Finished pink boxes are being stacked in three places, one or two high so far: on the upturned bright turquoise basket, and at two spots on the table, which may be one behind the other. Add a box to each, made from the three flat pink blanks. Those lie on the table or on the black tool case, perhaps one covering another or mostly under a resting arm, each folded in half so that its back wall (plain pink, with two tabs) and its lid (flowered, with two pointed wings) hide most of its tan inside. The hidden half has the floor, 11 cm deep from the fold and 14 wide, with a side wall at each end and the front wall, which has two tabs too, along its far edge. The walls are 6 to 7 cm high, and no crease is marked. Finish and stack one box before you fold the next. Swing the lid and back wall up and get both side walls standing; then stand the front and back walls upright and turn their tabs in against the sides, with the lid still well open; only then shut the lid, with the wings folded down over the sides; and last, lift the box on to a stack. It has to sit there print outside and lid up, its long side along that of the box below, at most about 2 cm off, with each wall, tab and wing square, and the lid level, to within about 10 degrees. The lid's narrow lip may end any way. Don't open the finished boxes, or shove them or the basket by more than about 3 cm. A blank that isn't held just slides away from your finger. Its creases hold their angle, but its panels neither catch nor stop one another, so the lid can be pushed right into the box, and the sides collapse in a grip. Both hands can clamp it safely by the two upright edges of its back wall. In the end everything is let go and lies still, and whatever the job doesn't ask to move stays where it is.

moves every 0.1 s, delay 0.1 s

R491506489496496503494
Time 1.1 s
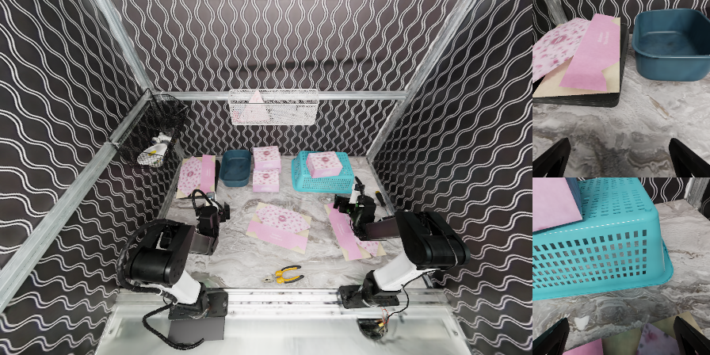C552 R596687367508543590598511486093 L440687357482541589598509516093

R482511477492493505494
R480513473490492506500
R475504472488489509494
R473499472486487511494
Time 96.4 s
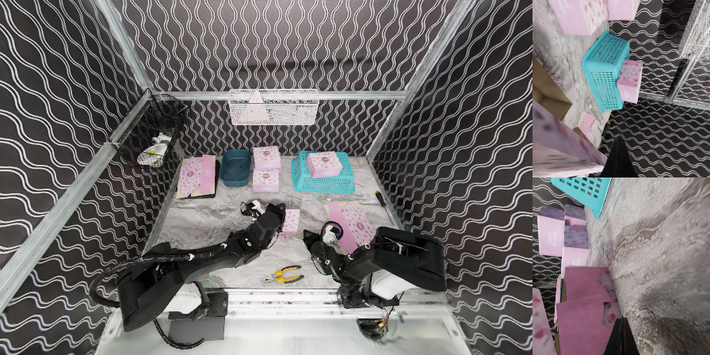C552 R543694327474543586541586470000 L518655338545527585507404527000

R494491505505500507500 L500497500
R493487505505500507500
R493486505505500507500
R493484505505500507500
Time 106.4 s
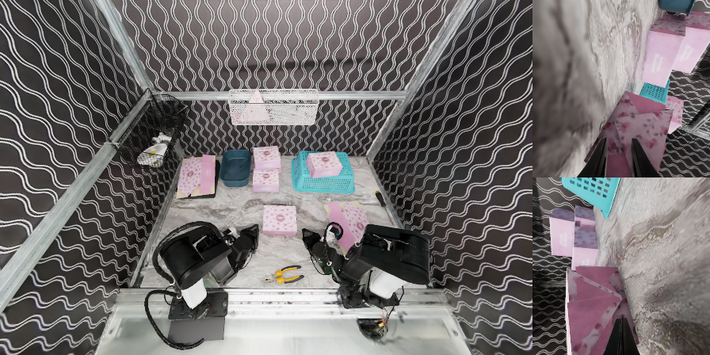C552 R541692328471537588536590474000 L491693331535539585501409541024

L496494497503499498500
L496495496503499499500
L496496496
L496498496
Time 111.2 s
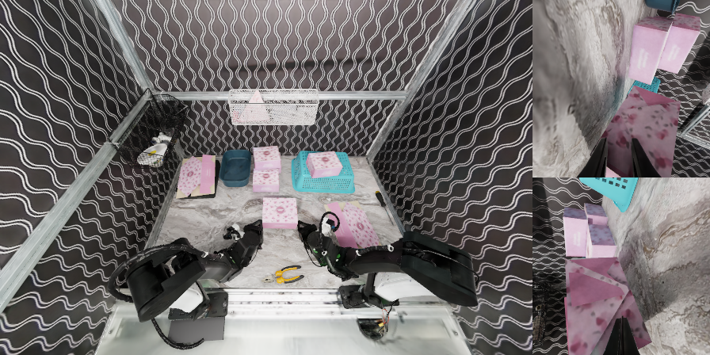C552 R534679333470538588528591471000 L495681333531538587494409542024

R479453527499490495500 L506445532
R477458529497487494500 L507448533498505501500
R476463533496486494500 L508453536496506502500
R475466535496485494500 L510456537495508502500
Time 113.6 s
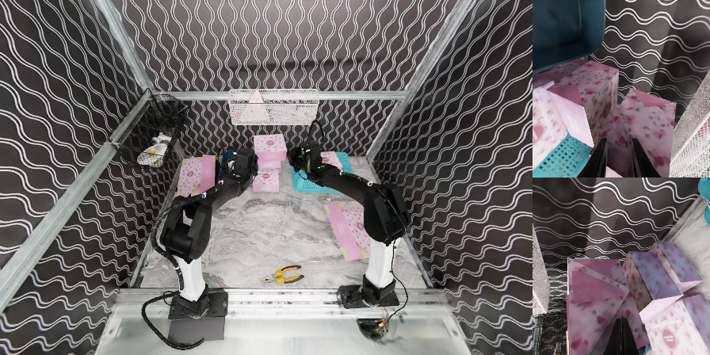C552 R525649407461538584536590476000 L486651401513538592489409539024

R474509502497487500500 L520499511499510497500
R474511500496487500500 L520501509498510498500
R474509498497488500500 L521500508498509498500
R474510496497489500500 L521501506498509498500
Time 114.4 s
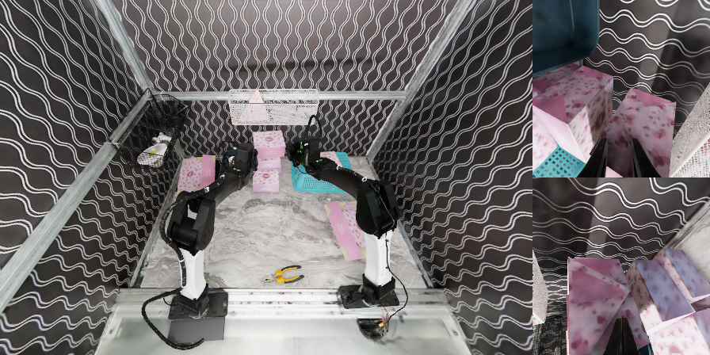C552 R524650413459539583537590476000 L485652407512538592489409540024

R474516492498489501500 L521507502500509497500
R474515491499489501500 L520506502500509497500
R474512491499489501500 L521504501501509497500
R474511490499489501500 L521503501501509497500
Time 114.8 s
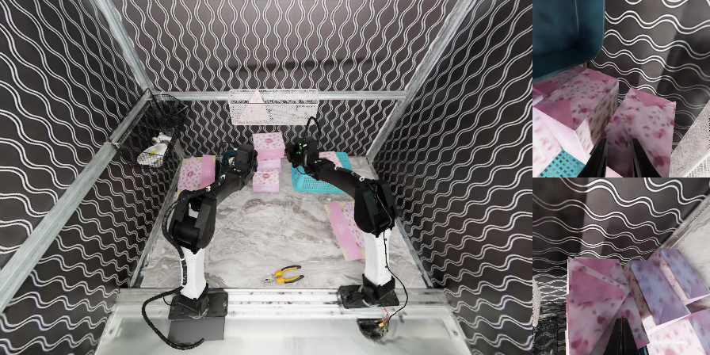C552 R524653414460540582537589475000 L485654408512539591489409541024

R474512490499489501500 L521503500500510497500
R474512490498489501500 L521503499500510497500
R474512489498489501500 L521503499500510497500
R475511489498489501500 L521503499500510497500
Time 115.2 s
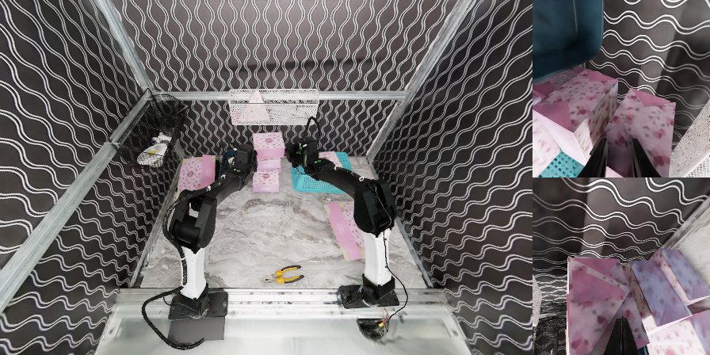C552 R524653414459539582537590476000 L484654408512539591489409540024

R476510489498490501500 L521502498500509497500
R476507489499490501500 L522499498500509497500
R476506489499490502500 L522499498501509497500
R477507489499490502500 L522499498501509497500
R474508492500489502500 L520499500502509497500
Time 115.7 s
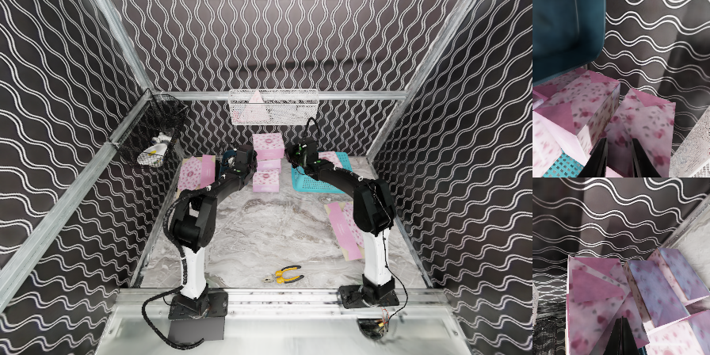C552 R523654414459540582538589476000 L484655408512539591489409541024

R471509494501489502500 L518500503503508497500
R470514495501488502500 L517505503503508497500
R471516494500489501500 L518507502502508497500
R472514492500489501500 L518506501502508497500
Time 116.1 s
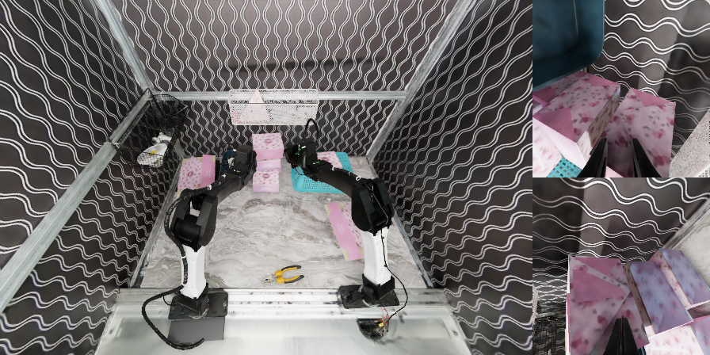C552 R522656415458538582538590477000 L483657409512539591490409540024

R473509491500489501500 L519501500503508496500
R474507491500489502500 L520499500503508496500
R474508490499489502500 L520501500502508496500
R474509490499489502500 L520502500502508496500
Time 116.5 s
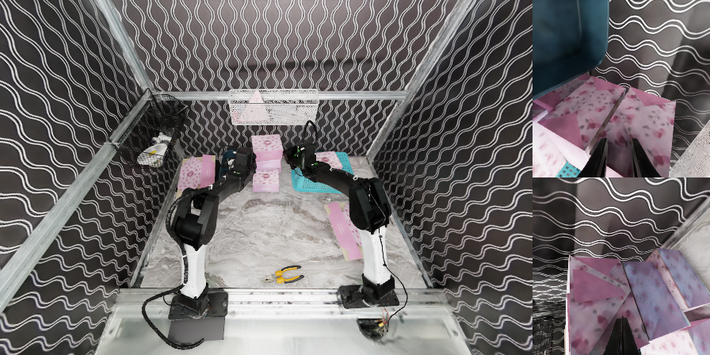C552 R522658416458538582538590478000 L483659410511538592490409539024

R475510489499490502500 L521503499502508496500
R475509489499490502500 L521502498502508496500
R476508488499490502500 L521501498501508496500
R476508488499490502500 L521500498501508497500
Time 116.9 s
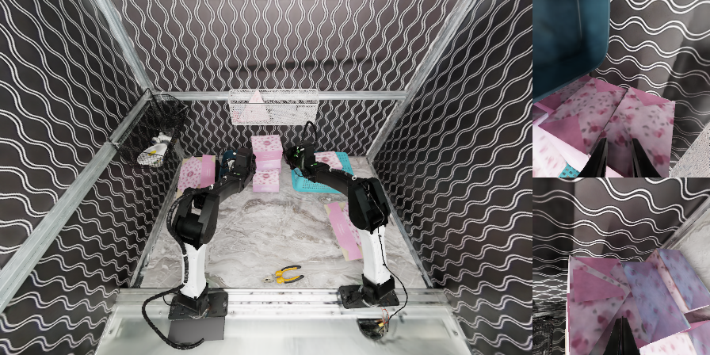C552 R522659417458537582538590479000 L483660410511537592490408538024

R476509487498490501500 L521501498500508497500
R476509487498490501500 L521501498500508497500
R476509487498490501500 L521501497500508497500
R476509487498490501500 L521501497500508497500
R476510487498490501500 L521501497500508497500
R476509487498490501500 L521501497500508497500
R476510487498490501500 L521501497500508497500
R484510492498492500500 L513502499500505498500
R491510495498495500500 L506503499500503498500
R496511498498496499500 L500503500499502499500
R497511499498497499500 L499504500499501499500
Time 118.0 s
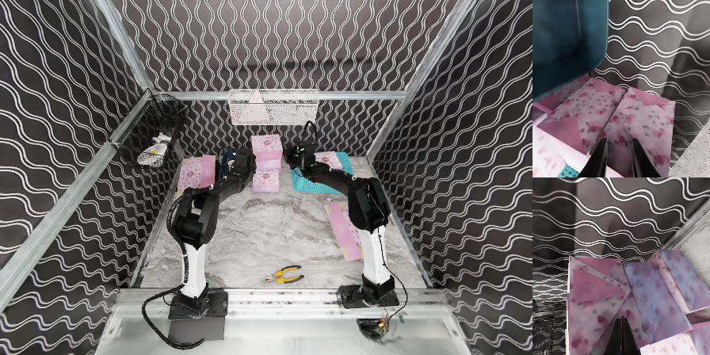C552 R521658417458537583538590479000 L483660410511537592490408538024

R501511500498498499500 L495503500499500499500
R505511501498499499500 L492503500499499500500
R506510502 L491504500
R509511503 L489504500
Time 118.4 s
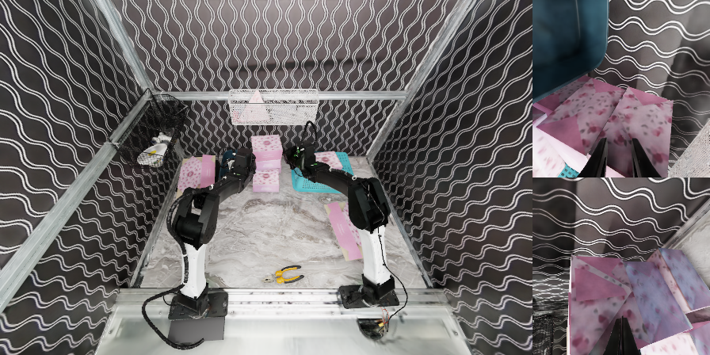C552 R521658417457537582538590479000 L482660410511536592489408537024

R512511503 L486504499
R515511504 L483504498
R517511504498502498500 L482503498
R516511504498502498500 L481500499498497501500
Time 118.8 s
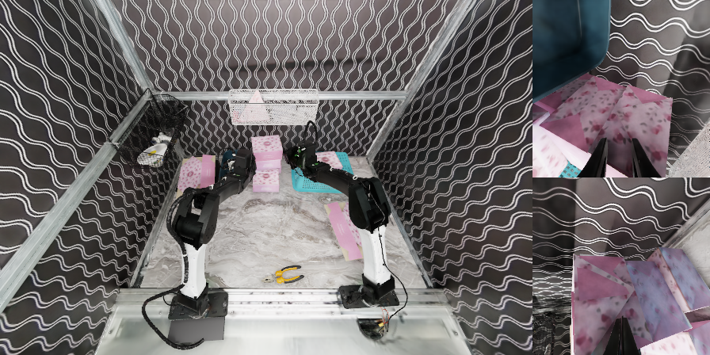C552 R521658417455537581538590480000 L483661409514537592490408538024

R515510503498503498500 L481497500499496501500
R513509503498503498500 L482496500499496501500
R514509504498503498500 L483496500499496501500
R514508504499503498500 L483496500499496501500
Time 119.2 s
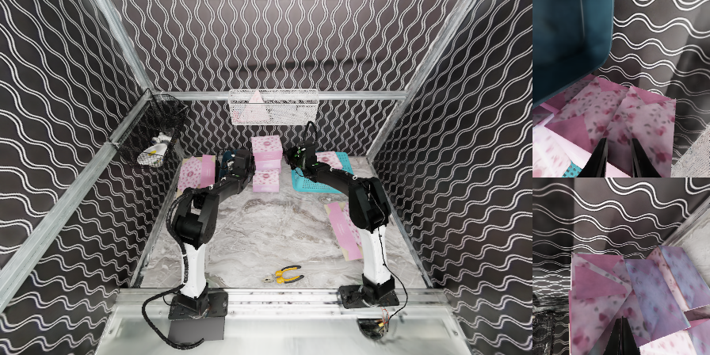C552 R521659416454537581538590480000 L483662409514537592490408539024

R514509504499503498500 L483496500499496501500
R513508503499503498500 L484496499499496501500
R510504503499502498500 L489496498
R504501502 L495495498
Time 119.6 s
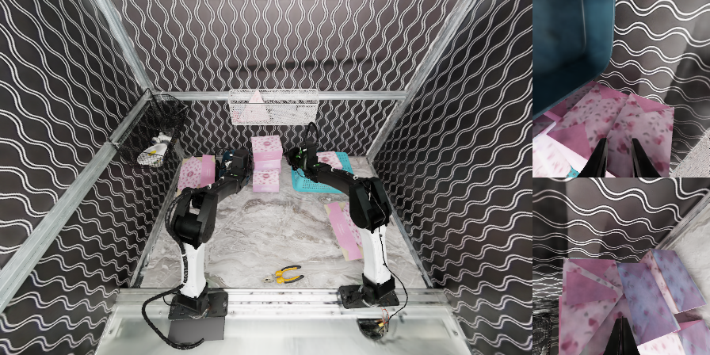C552 R524661417455539581538590478000 L479662410512538592489409539024

L499495498
L499497498
L500499499
hold
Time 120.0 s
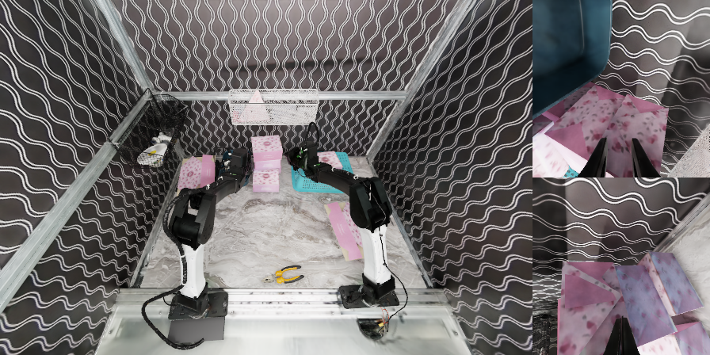C552 R525661417456539581539590478000 L478660410512538592489409539024

hold
hold
R500498501
R500497501
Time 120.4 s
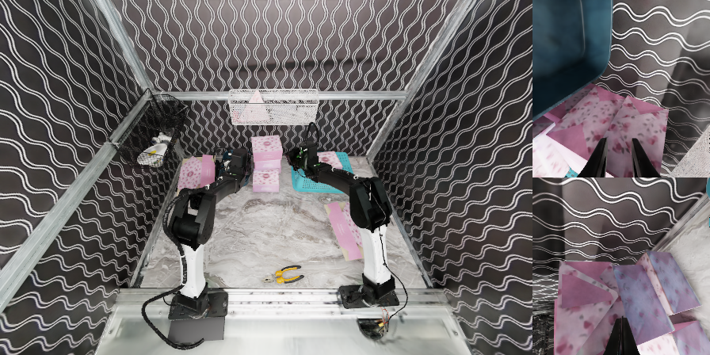C552 R525662417456540581539589478000 L478660409511538592489409539024

R500496501
R500496501
R501497500503500494500 L500502500499499499500
R503499499505499488500 L500503499498497499500
R503499498506498482500 L501503499497496498500
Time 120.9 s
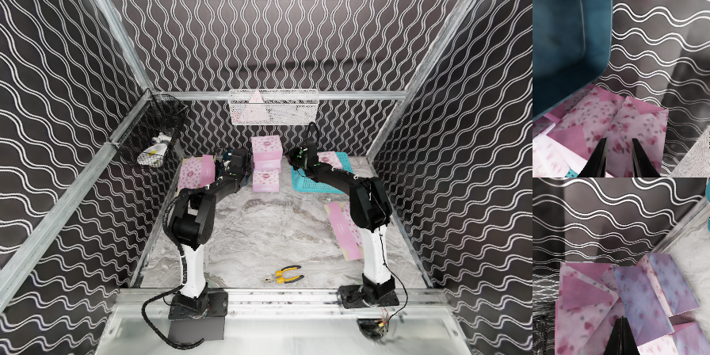C552 R525662417457540581542588478000 L478661409510538592489409539024

R502496498507498479500 L502502500497494498500
R500493497508497478500 L504500500497494497500
R497491495508497477500 L505497502497494496500
R492492494506497483500 L509494505498495497500
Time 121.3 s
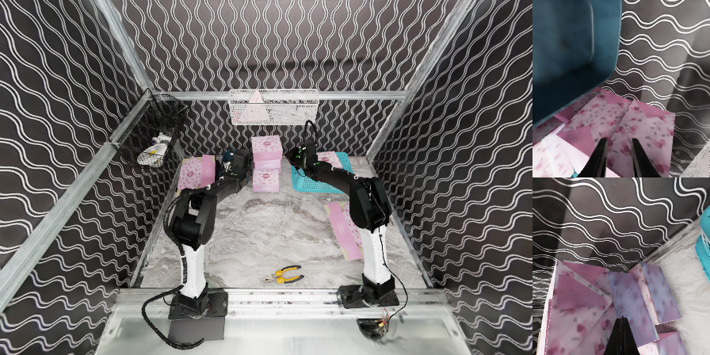C552 R527662418464543583558580484000 L478662408506542591488410542024

R487491495504498489500 L512494506499496497500
R483491494502497495500 L517497505500499497500
R482493493501497499500 L519504504499501497500
R485500492500497500500 L515508504498501497500
